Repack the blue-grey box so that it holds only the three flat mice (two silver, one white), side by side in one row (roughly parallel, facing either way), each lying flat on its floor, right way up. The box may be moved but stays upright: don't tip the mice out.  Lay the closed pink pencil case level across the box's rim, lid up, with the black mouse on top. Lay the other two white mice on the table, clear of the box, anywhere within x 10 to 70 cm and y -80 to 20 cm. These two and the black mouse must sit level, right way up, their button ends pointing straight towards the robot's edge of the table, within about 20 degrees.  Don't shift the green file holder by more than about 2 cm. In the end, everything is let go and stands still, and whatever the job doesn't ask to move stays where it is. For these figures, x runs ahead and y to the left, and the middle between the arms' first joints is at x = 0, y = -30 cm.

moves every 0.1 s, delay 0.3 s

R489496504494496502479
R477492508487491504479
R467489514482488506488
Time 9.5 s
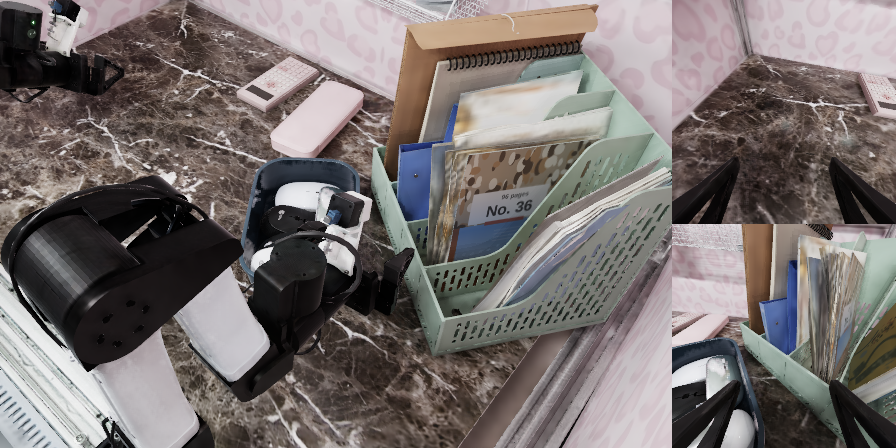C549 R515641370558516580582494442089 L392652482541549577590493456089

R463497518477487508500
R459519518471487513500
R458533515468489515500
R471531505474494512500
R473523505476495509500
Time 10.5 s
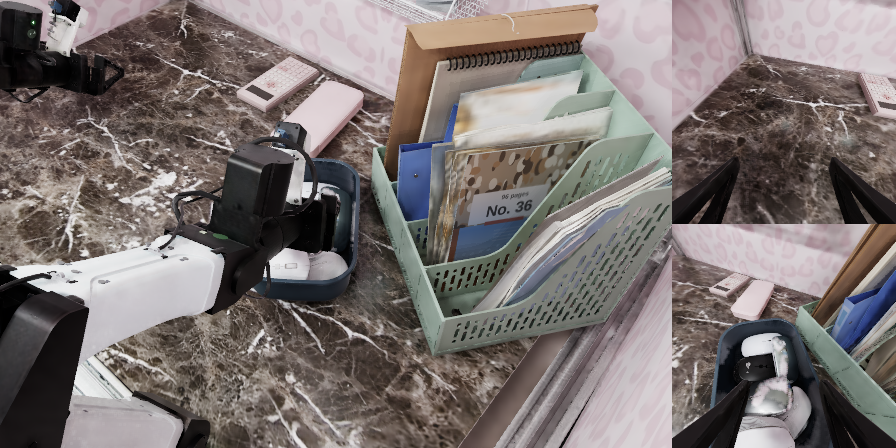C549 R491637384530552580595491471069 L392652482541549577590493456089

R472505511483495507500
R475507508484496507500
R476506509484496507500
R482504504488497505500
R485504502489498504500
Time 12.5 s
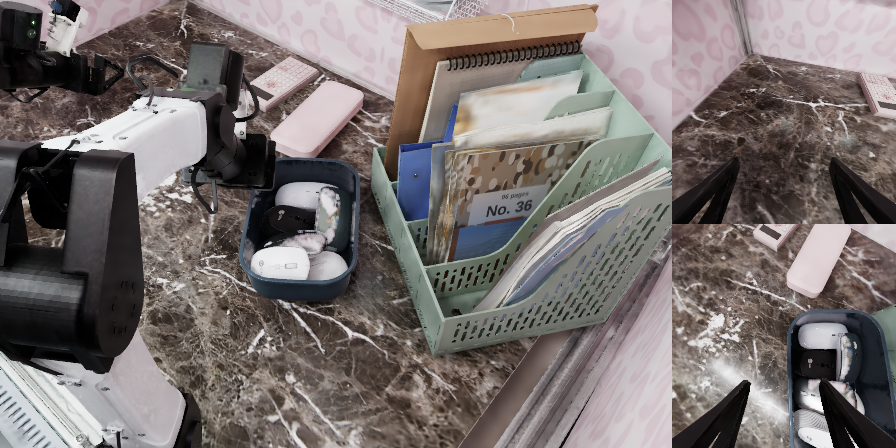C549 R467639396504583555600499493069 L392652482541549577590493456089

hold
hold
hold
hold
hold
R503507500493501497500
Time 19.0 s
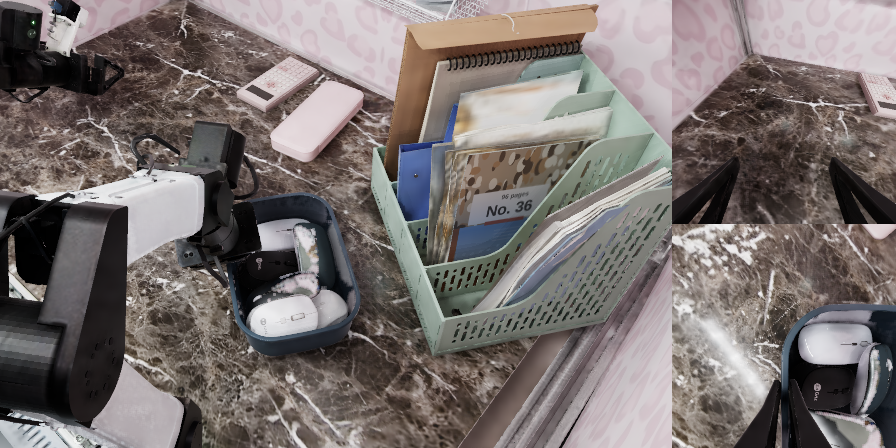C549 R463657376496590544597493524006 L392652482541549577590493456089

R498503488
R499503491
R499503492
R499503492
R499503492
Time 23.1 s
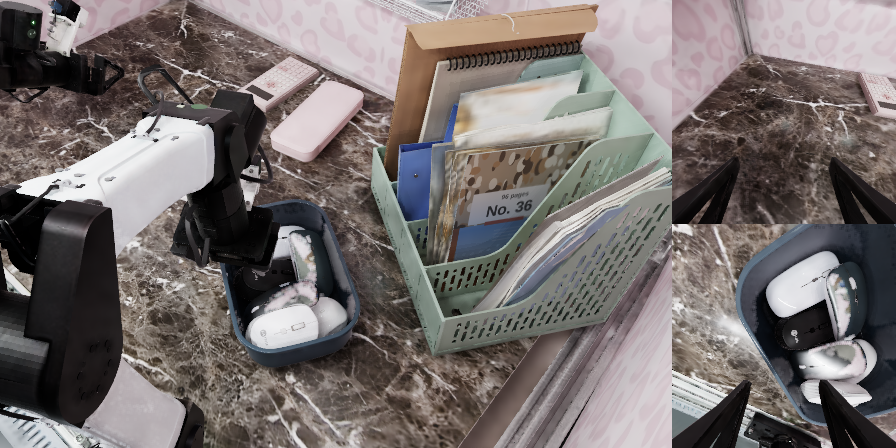C549 R469647362498599514598505479068 L392652482541549577590493456089

R530489514495519493500
R530490512495518493500
R530490512495518493500
R530490511494518493500
R524491511497510492500
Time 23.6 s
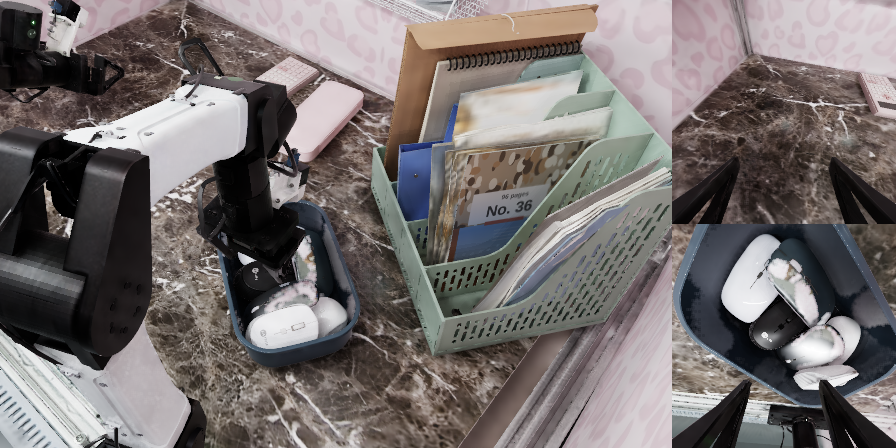C549 R476647361500600498585499448068 L392652482541549577590493456089

R523492511498508492500
R521492510498507493500
R524492512498507493500
R522493513500503493500
R520494511500501493500
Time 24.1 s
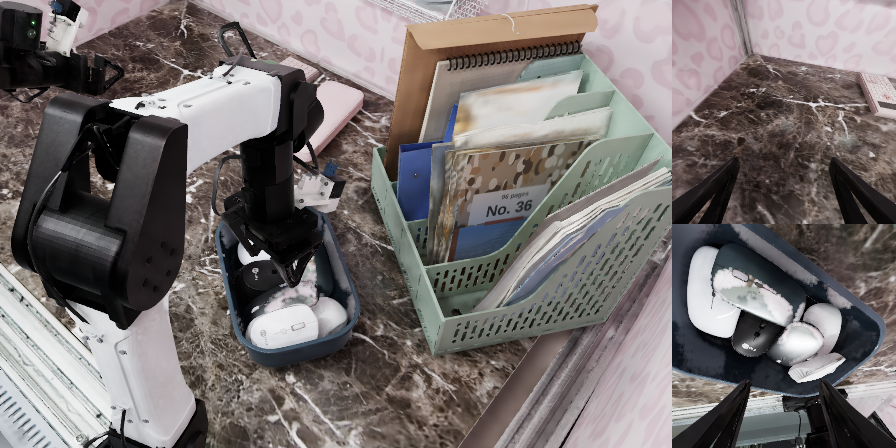C549 R481646360497599485569491428068 L392652482541549577590493456089

R520494511500502493500
R522494512499503493500
R523494512499504493500
R520494512501500493500
R517494511502496493500
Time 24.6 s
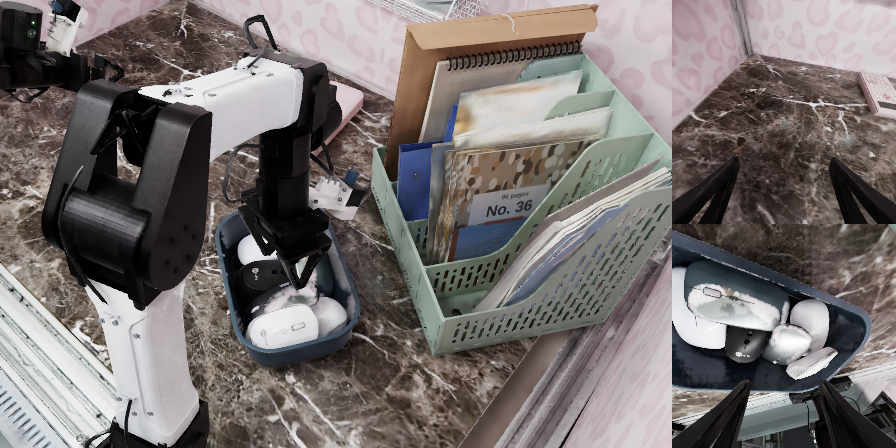C549 R484646360494597478557486419068 L392652482541549577590493456089

R514495511503493493500
R515495513504492493500
R515495514504491493500
R515495514505491493500
R513497512504491494500
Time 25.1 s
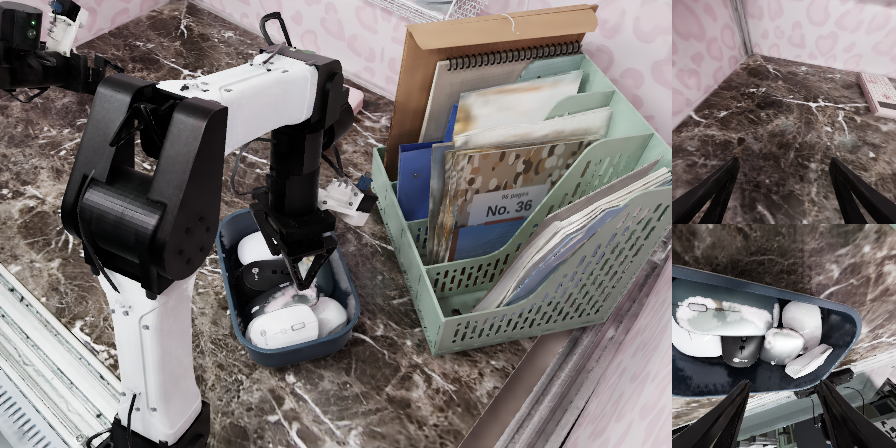C549 R486646359492596475549482415068 L392652482541549577590493456089

R509499509503493496500
R506500507502495497500
R503500505502497499500
R501501503
hold
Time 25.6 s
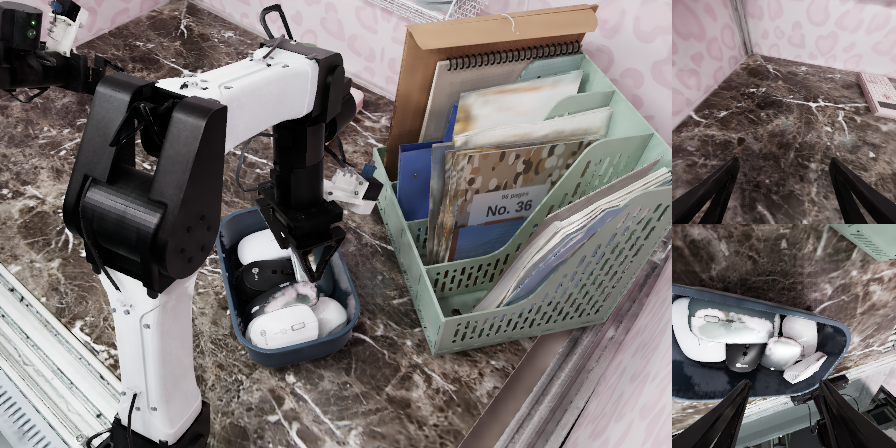C549 R489644362498597477552481417068 L392652482541549577590493456089

hold
hold
hold
hold
hold
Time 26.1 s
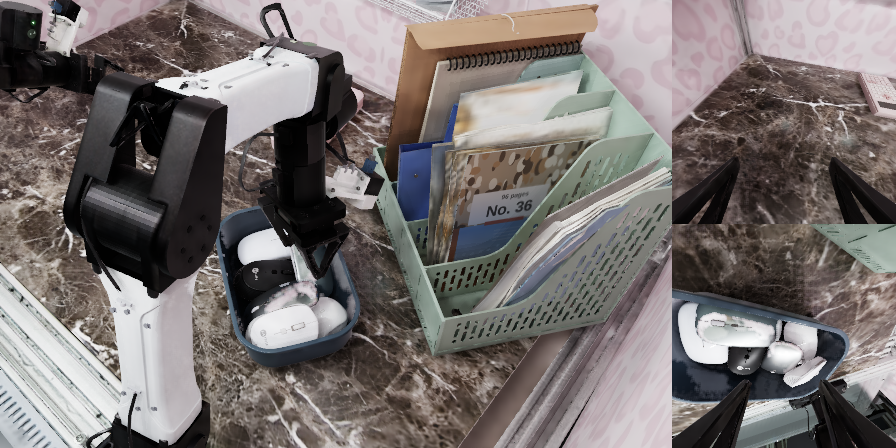C549 R490645363500598478554482418068 L392652482541549577590493456089

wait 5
R497512497499500500500
R495521495498500500500
R494523494
R497522495
R500519497
R501519497
R501516497
R502511498
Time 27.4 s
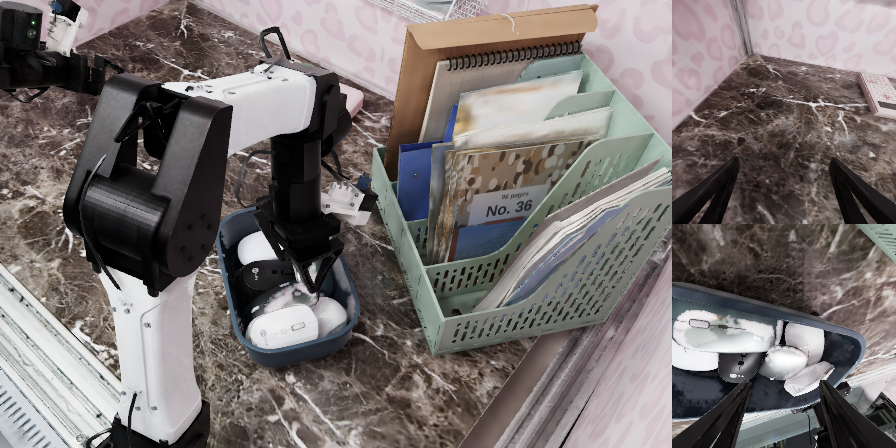C549 R488652361499597476555481419068 L392652482541549577590493456089

R502510498
R502510497
R501511495
R500512494
R501512495
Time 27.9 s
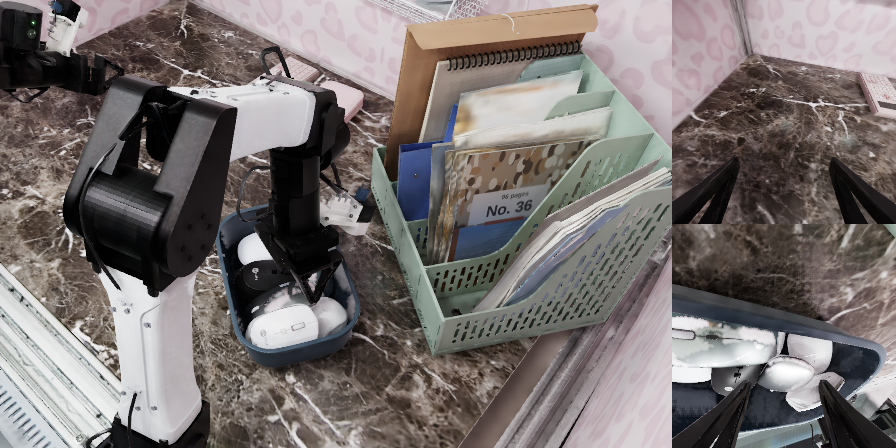C549 R488655361499597477555482419068 L392652482541549577590493456089

R501509496
R502506497
R502504497
R501503496
R501503496
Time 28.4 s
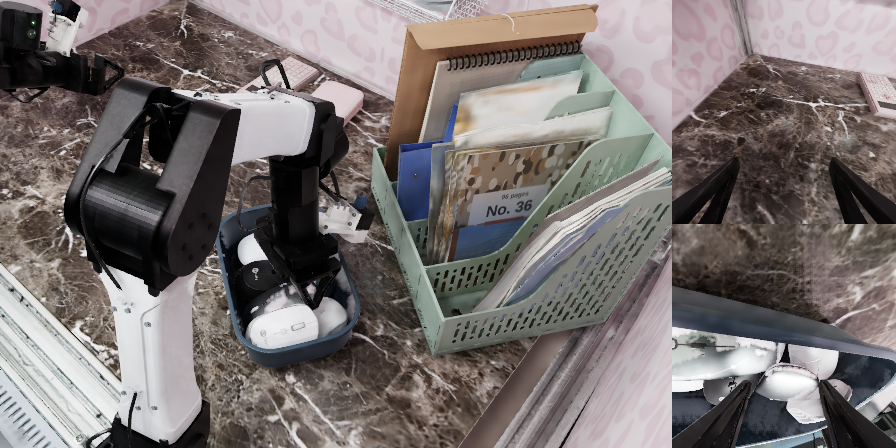C549 R488658360499597477555482419068 L392652482541549577590493456089

R501503496
R502502496
R502501497
R502500498
hold
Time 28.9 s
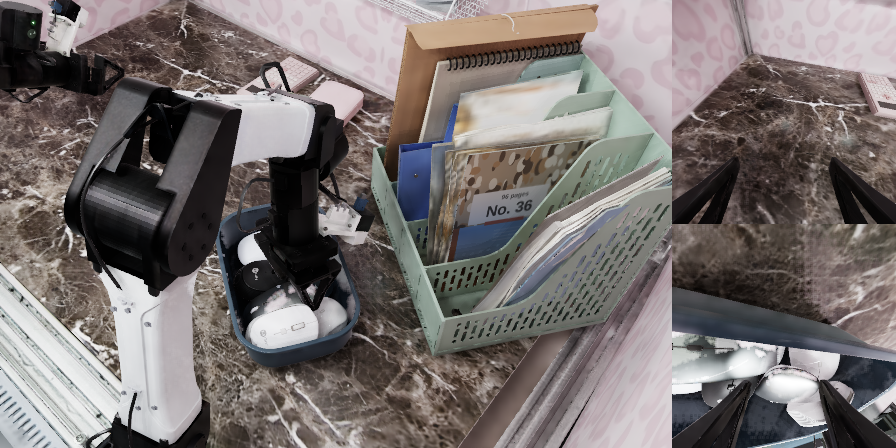C549 R488659360499597477555482419068 L392652482541549577590493456089

hold
hold
R500500498499500499477
R500500499499500499477
R499500499499500500485
R499500499499500500486
